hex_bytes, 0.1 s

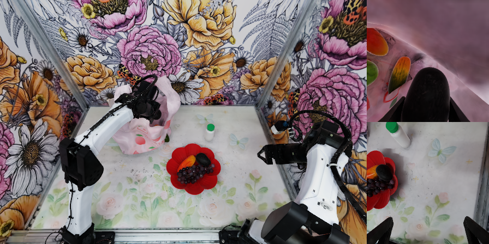R 339 574 324, -24 85 46, 97 18 18, 94. L -146 606 570, 10 80 59, 42 -57 70, 56. Camera 797, 0 76 64, 100 0 0

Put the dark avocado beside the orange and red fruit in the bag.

8008008008008008000007B17D88E881C81A73D781
